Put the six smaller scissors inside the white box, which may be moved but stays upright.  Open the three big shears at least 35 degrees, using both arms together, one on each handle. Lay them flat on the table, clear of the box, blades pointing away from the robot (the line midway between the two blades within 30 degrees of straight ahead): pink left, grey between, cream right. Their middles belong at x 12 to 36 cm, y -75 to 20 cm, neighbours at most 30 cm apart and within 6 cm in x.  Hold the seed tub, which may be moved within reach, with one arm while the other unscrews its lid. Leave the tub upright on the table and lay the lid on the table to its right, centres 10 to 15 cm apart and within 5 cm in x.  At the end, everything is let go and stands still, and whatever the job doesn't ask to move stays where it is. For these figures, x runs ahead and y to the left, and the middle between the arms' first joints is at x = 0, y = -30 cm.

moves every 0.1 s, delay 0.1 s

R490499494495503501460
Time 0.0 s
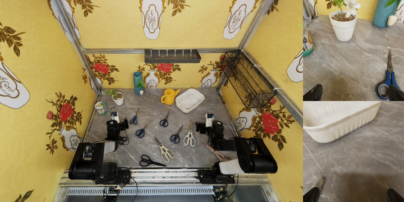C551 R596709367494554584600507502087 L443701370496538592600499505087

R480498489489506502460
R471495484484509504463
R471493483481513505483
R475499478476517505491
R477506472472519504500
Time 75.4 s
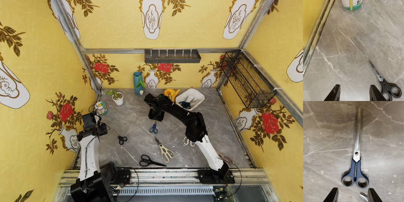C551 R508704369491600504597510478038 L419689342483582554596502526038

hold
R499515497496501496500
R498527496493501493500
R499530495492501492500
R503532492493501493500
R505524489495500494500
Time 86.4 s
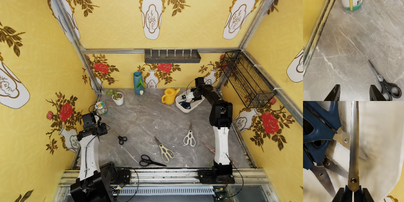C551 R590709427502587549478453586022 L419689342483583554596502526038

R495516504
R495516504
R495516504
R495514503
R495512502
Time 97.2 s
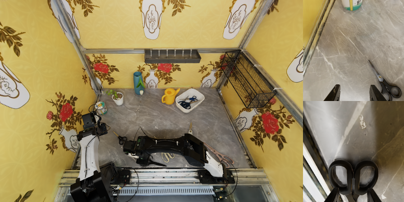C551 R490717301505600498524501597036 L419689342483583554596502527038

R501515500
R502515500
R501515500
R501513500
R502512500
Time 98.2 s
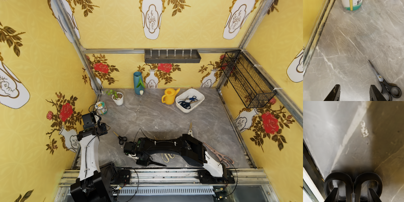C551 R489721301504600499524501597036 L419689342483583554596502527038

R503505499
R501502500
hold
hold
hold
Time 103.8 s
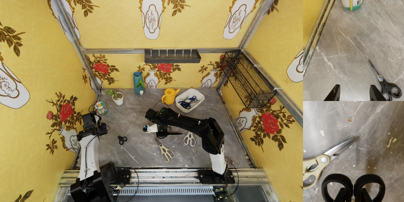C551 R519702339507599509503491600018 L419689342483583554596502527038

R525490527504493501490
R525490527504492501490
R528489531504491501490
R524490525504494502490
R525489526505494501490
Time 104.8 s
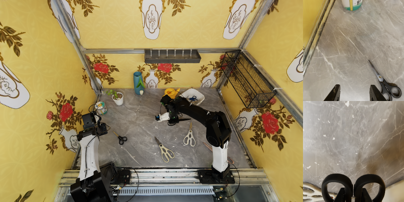C551 R538701363507599515491486599018 L419689342483583554596502527038

R524487535506492502490
R518488529505494502490
R519492530505494501490
R519496530503492500490
R523498535503492500490
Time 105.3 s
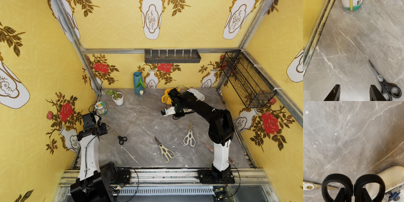C551 R547698374506598521485480597018 L419689342483583554596502527038

R519500527502494500490
R521500527502494500490
R520499529503492501490
R522498535503492501490
R518499527502494502490
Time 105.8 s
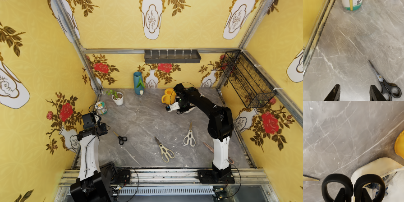C551 R556697386506597525478477595018 L419689342483583554596502527038

R520499527502494501490
R519499527502492501490
R521498533502492502490
R517500524501493502490
R521504523500494501490
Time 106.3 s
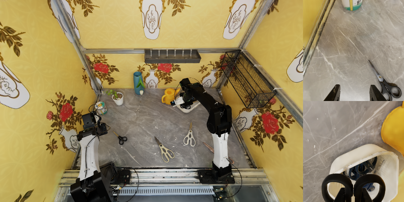C551 R565696399504595530472472592018 L419689342483583554596502527038

R520506523500493501490
R522506531501492501490
R517506522500494501490
R512516512498495501490
R505524504496496502490
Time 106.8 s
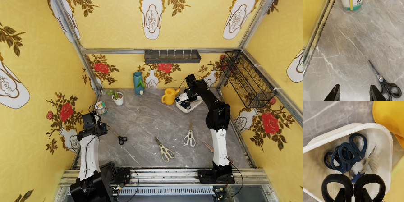C551 R574698410504594533466470589018 L419689342483583554596502527038

R501527504496497502490
R499526504496498502490
R498522504498498502490
R498515505499499503490
R498510505501499503490
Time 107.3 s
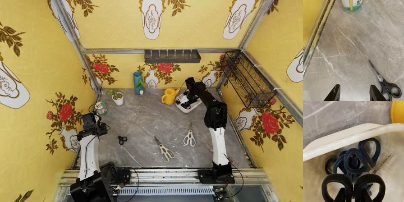C551 R575707411504596528463476590018 L419689342483583554596502527038

R498512504500499503490
R499514503
R499517500498500502490
R499517499497500502490
R500517498497500502490
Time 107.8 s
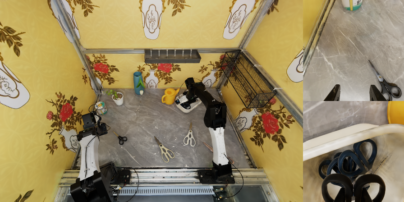C551 R575709413504596529463474589018 L419689342483583554596502527038

R500515498497500502490
R499512498498500503490
R500509498
R499508498
R500508498
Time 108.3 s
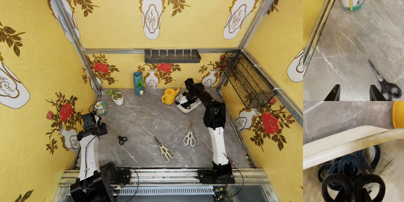C551 R575711413503596528463475589018 L419689342483583554596502527038

R500509497
R501508498
R502506498
R501502500
hold
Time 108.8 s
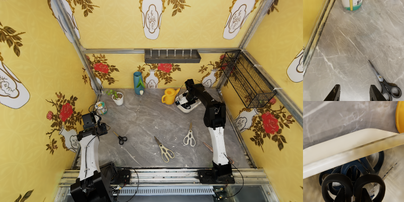C551 R575713412501596527463475590018 L419689342483583554596502527038

hold
hold
R500501500500500499516
R500501500500500499516
R500501499500500499514
hold
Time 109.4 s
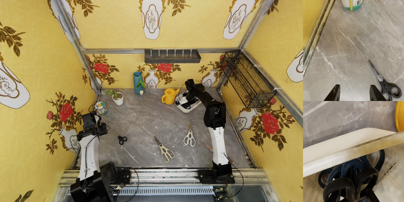C551 R575713412501596527464475590032 L419689342483583554596502527038

hold
hold
R501487497
R501476494
R495458484500502501500
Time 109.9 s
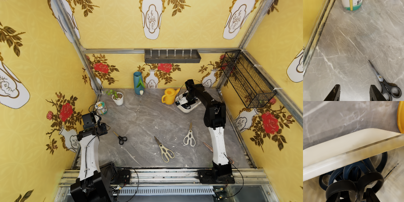C551 R575713412501596526464476590033 L419689342483583554596502527038

R489439477500503502500
R477441473501506504500
R465447473502509506500
R458463472502511507500
R469479476499509506500
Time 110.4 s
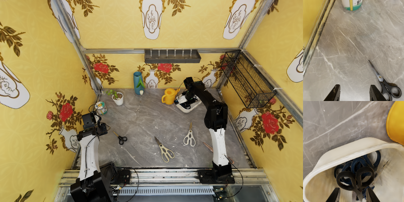C551 R568702405500597524468477592033 L419689342483583554596502527038

R472488476498511506500
R470488478499512508500
R465486475499514509500
R468480483502511509500
R463476484503511510500
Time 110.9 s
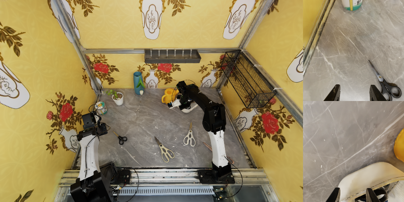C551 R557705394500599517479483596033 L419689342483583554596502527038

R463478482503512510500
R460480479502513511500
R467480483502511510500
R465480484502511510486
R464480483501512511486
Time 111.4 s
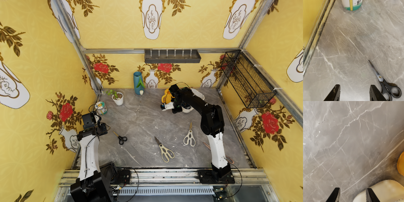C551 R543705387496599516490484598030 L419689342483583554596502527038

R460481479501513511492
R466480483501511510500
R464480482501511511500
R463479482501513511500
R459480479501514512500
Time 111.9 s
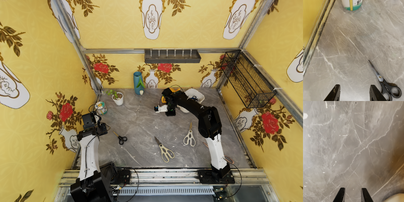C551 R531706379492599514502486599020 L419689342483583554596502527038

R466479484501511511500
R464480482501511511500
R463479483501513512500
R459481480500514512500
R466479484501511511500
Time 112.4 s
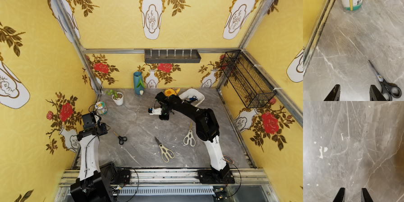C551 R519707372488598513515489598020 L419689342483583554596502527038

R463479483501511512500
R463481482500512512500
R458482480499514513500
R465482484500511511500
R463483483499511511500
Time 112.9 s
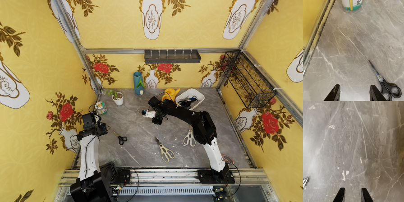C551 R506707364482598513527492596020 L419689342483583554596502527038

R462485483499512511500
R457486481499514512500
R462487486500511511500
R460489486499511511500
R458491487499512511500
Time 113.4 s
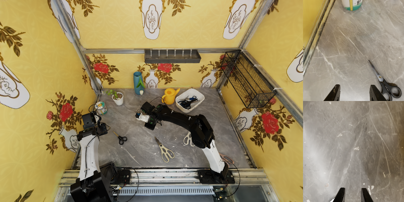C551 R494706355476596513538497593020 L419689342483583554596502527038

R453492485498514512500
R462492489499511510500
R460491487499511510500
R459490487499512510500
R455490486500513511500
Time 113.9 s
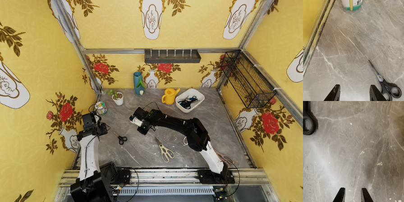C551 R482707348471595512548503588020 L419689342483583554596502527038

R462491488500511510500
R466491489500510509500
R470490495500510508500
R471489498501509508500
R475489499501508508500
